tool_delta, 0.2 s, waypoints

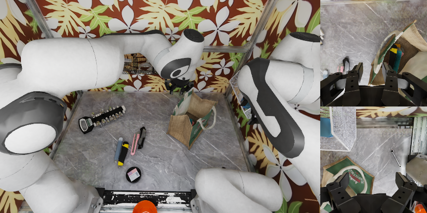R 356 506 378, 2 100 4, -1 4 -100, 85. L 84 549 542, -7 98 21, 100 7 -2, 36. Camera 887, 0 77 63, 100 -1 0

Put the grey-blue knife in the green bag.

R500500500 L488470509499495500501
